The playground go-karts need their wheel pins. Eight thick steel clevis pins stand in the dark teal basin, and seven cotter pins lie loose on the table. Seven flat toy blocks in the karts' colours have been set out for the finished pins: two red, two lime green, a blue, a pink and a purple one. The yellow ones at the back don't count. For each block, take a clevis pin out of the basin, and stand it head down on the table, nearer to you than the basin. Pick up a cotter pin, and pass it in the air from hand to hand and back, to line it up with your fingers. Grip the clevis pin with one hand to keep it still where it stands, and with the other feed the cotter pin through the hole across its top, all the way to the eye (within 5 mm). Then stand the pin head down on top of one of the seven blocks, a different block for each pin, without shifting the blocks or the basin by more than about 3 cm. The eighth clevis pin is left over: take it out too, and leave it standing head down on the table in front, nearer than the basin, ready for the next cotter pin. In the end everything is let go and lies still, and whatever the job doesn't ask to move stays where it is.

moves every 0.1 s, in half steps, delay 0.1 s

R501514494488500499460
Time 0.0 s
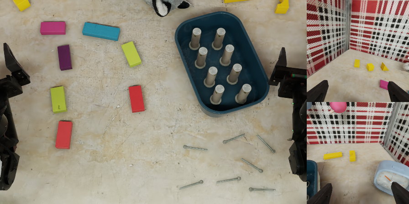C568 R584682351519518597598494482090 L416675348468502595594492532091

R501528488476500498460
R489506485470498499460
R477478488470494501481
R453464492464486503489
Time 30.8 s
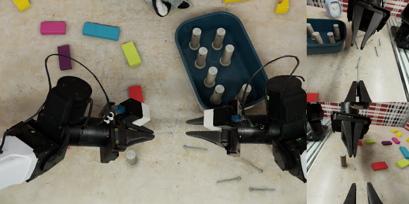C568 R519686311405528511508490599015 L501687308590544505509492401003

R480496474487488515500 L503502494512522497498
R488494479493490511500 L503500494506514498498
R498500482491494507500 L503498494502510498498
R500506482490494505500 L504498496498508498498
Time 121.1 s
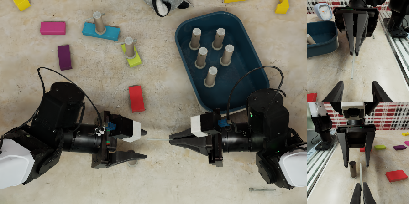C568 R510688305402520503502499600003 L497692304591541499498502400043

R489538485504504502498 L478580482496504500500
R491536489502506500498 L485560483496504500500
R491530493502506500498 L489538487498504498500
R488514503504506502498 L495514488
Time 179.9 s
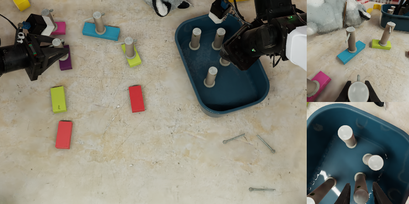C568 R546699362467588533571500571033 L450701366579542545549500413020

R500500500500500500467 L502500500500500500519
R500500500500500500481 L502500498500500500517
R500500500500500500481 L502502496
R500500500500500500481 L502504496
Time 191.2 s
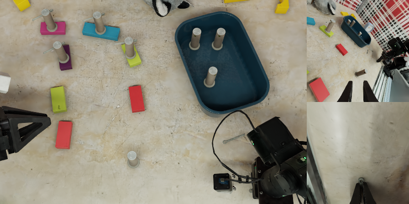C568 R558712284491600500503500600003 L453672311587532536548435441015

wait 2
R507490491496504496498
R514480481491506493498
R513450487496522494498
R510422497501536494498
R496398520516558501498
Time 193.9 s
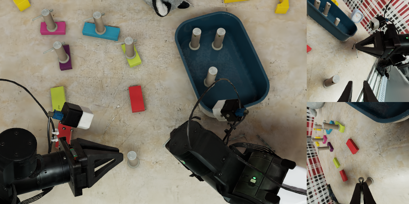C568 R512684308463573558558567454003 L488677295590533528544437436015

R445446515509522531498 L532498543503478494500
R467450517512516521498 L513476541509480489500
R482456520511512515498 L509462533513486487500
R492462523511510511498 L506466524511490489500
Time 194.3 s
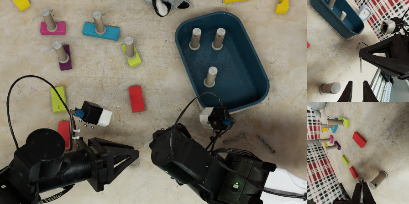C568 R504682307459569559546572448003 L493683299587538532550435442015

R494464523513508509498 L503470518509492491500
R494464523513508507498 L503476516507494493500
R494466523513508507498 L503478514507494493500
R494470519511506507498 L503480512507494493500
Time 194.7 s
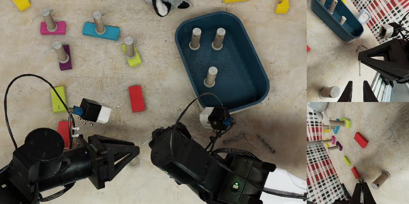C568 R504681308459568561544573448003 L493681300587536534549435442015

R495478512506504505498 L501486508506496496500
R499488506 L500494504
R500494502
hold
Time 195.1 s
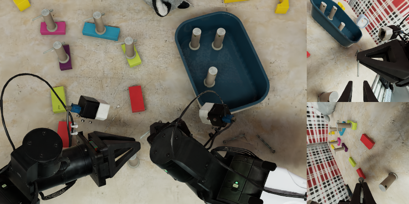C568 R503678310459564565541576450003 L494679301587532537549436441015

hold
L498504496
L500504496
L500504496
L498504498
L498504498
L498504498
L498504500
L498504500
L498504498
L502502504
L509498509502500498500
L519500516500500500500
L528500524
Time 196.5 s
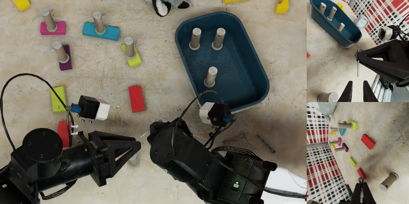C568 R503678310458564565541577450003 L494679302587533537549436441015

L530492524502500498500
L528480522
L519476516505500494500
L515474515505500494500
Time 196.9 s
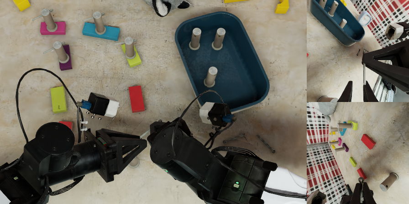C568 R503677310458564565541577451003 L497682303586536535550435443015

L513474513505498494500
L511472513505498494500
L511472513505498494500
L511474513505498494500
L509476513505498494500
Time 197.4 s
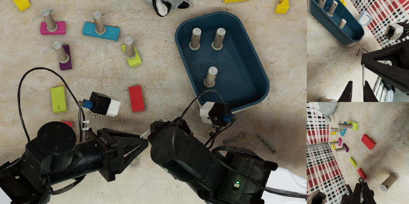C568 R503677310458564565541577450003 L498681304587535536550435442015

L505488508
L500506498
L498510496
L498510496
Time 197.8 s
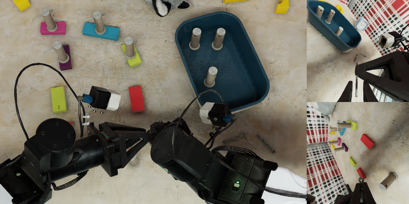C568 R503678310458564564541576450003 L499678305587531537549435441015

L498510496
L498510496
L498510496
L498508496
L498508496
L498508496
L498508496
L498506498
L500504498
hold
L500502500500500500484
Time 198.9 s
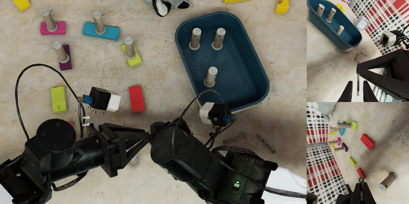C568 R503678310458564564541576450003 L499679305587532537549435441015

L500502498500502500484
hold
hold
hold
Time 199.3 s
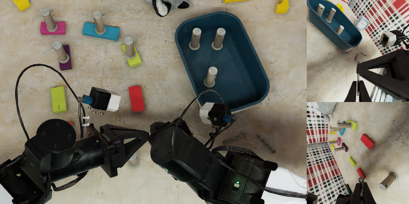C568 R503678310458564564541576450003 L499679305587532537549435441003

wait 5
R500500502500500500514
R500500502500500500514
R500500502500500500511
L500496502
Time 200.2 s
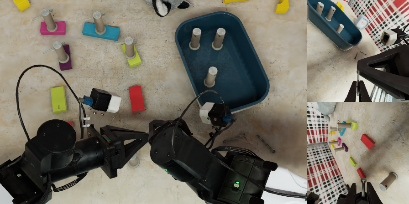C568 R503678310458564564541576450015 L499679305587533536548435441003

L500494504
L500494504
R509498491499492494500 L500496504
R519498482499484490500 L500496504
R528488472503464484500 L500494504
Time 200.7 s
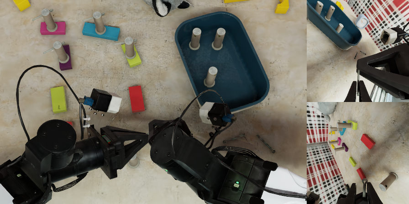C568 R503678310458564564542576451015 L499679304588533536548435441003

R537482465504444482500 L500496504
R540490469514422477500 L502500498508506505497
R536502471522404472500 L503506494515514511497
R524518470534390471500 L505510492526526518497
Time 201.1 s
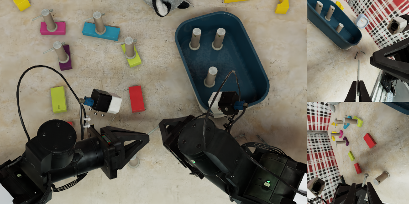C568 R509673309449563558556576467015 L499680304588533535548437439003

R513518467542380476500 L507512491534536523497
R505514463555376485500 L510512495544548526497
R499500466568374496500 L512514495553558528497
R495490466583376507500 L512518497558564523497
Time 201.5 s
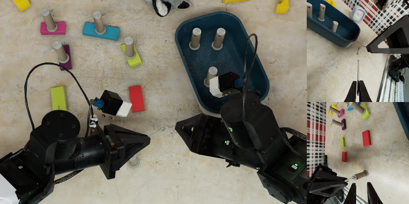C568 R516678310435564541573568510015 L499682304588538527544453423003

R494482470594378516500 L512520495560570519497
R494478474606386523500 L510522497557568513497
R496480480615392528500 L510518497553564508497
R497488482619404532500 L510514495544554502497
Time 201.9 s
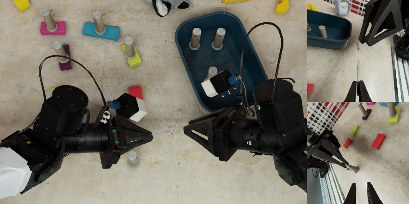C568 R519680310417550526553552567015 L500686307589543511521480404003

R497492486619414534500 L507512493536544499497
R486502481601430534500 L505508494524532498497
R478506478583444531500 L504504496516524497497
R470502472556458525500 L503500494508516497497
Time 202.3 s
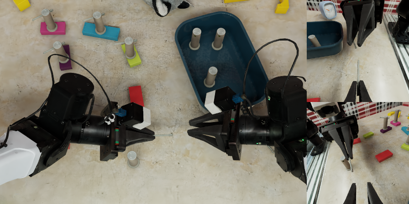C568 R520686311406532514520518596015 L501688308590543501502497400003

R469496470536468519500 L501498494502510498497
R476484474521476516500 L501498494498506498497
R486482475511482513500 L501498494
R494488478503486510500 L502498496
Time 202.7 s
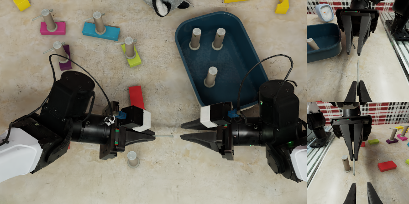C568 R516688310403524508508500600015 L501688308590543499498501400003

R496492476499488508500
R498496476497490506500
R498496476494490504500
R498498478494492504500
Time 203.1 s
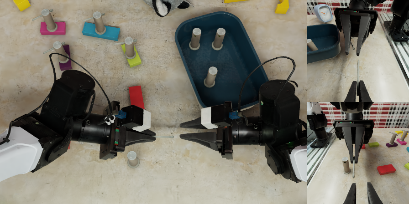C568 R516686310403522507506497600015 L502688308591542497497499400003

R499498484494494502500
R499500490496496502500
hold
hold
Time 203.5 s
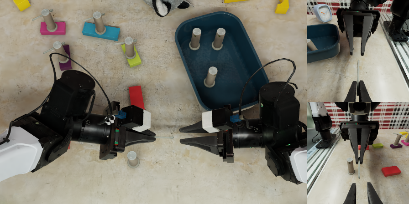C568 R516686308402520503503499600015 L502688307591542497497499400003

hold
hold
R494500504500504500500
R491498507502504500500
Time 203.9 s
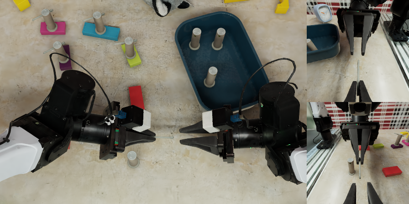C568 R516686307402520503503499600015 L502688307591542497497499400003

R480502504
R474508504502504498500
R474510504
R481508508500506496500
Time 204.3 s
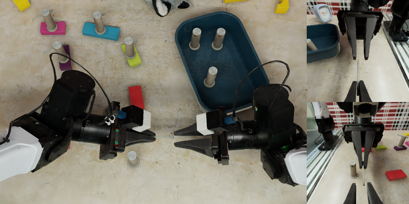C568 R512686306402519501500500600015 L502688307591542497497499400003

R491502511502506498500
R497502512502506498500
R499502512
R499502512
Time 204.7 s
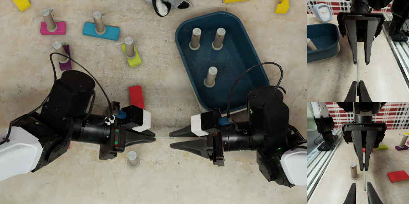C568 R511687306402520501501500600015 L502688307591542496497499400003

R499502512
R499500510
R499500508
R499498506
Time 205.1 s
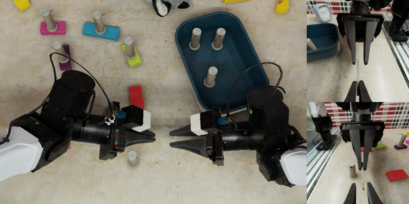C568 R511687306402521502502500600015 L502688307591542496497498400003

R498498504
R498496504
R498496502
hold
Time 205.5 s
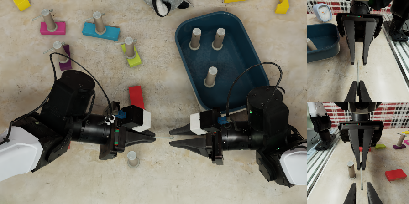C568 R511687307402521503503499600015 L502688307591542496497499400003

hold
hold
R500500500500500500485
R500500500500500500485
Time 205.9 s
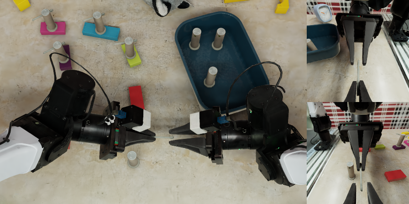C568 R511687307402521503503499600011 L502688307591542497497499400003

R500500500500500500495
hold
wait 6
L500500500500500500540
L500500500500500500540
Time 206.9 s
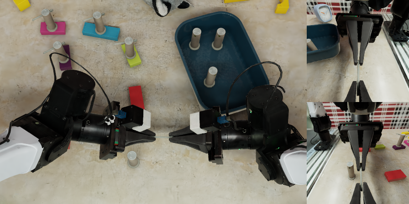C568 R511687307402521503503499600003 L502688307591542497497499400009

L500500500500500500528
hold
hold
hold
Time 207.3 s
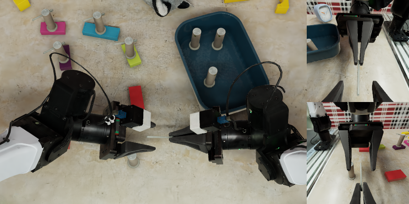C568 R511687307402521503503499600003 L502688308591542497497499400043

hold
L488498501502500500500
L476498502
R498502498504500504498 L471498488506500496500
R496502496510500505498 L469500470509502493500
R495520484508500505498 L478522448509506493500
R495536470 L483544445509508493500
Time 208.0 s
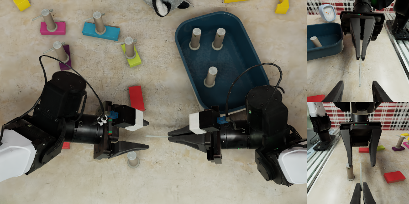C568 R510687307402519504503497600003 L498689308591542501500502400043

R499550464498500500498 L485570459502508496500
R499548466496500498498 L484588471496506500500
R496528480 L486576479494506501500
R493514487 L478584476489500511500
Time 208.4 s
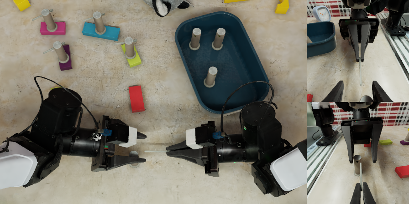C568 R509696302402521501501500600003 L498694304594535497495506400043

R491504493 L470584472486494519500
R492500495502502500498 L467584471480490526500
R496502496 L466586473478490528500
L478546480487496517500
